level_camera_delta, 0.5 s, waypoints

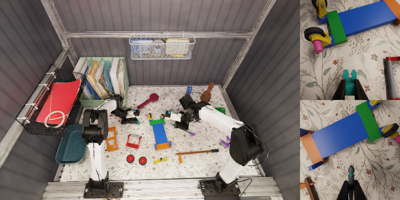R 162 792 430, -38 92 8, 25 2 97, 7. L -98 844 491, 70 71 -7, -16 6 -99, 12. Camera 894, 0 78 63, 100 0 0

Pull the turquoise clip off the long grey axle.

R515541495494492461493 L493523496494500502488
